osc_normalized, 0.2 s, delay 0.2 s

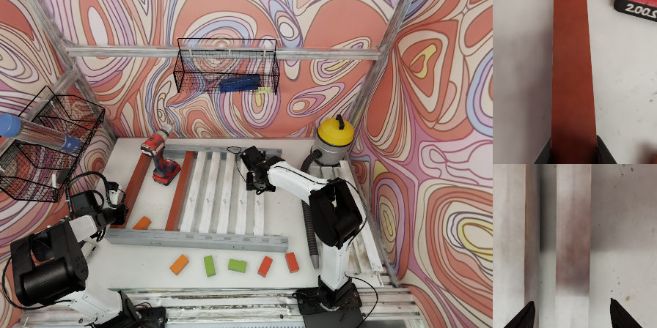R 405 -142 91, 42 -7 -91, -15 -99 0, 62. L 380 392 45, 66 -11 -74, -16 -99 0, 30. Camera -118 -16 872, 63 -8 -77, -12 -99 1

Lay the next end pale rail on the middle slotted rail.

[-0.003, 0.001, -0.137, 0.017, 0.003, 0.000, -0.31, 0.000, 0.000, 0.000, 0.000, 0.000, 0.000, 1.00]
